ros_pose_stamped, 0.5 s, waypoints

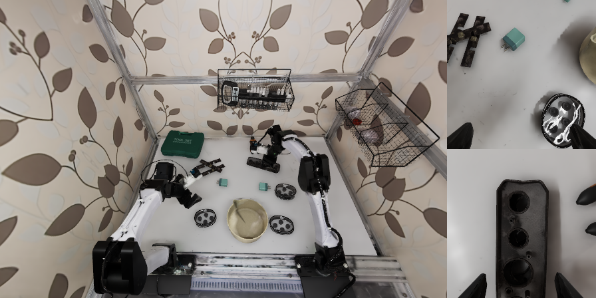R 504 -140 43, 12 33 -94, 95 -32 1, 62. L 261 218 148, 38 -48 -79, -79 -62 0, 93. Camera -145 48 887, 66 4 -75, 1 -100 -4
right_pose: {position: {x: 0.5039, y: -0.1398, z: 0.0431}, orientation: {x: -0.798, y: -0.576, z: -0.146, w: 0.102}}
right_gripper: {position: 0.0625}
left_pose: {position: {x: 0.2613, y: 0.2184, z: 0.1482}, orientation: {x: 0.851, y: -0.415, z: 0.291, w: 0.141}}
left_gripper: {position: 0.0934}

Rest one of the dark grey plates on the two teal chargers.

right_pose: {position: {x: 0.5032, y: -0.1398, z: 0.0305}, orientation: {x: -0.801, y: -0.572, z: -0.143, w: 0.103}}
right_gripper: {position: 0.0630}
left_pose: {position: {x: 0.2613, y: 0.2184, z: 0.1483}, orientation: {x: 0.851, y: -0.415, z: 0.291, w: 0.141}}
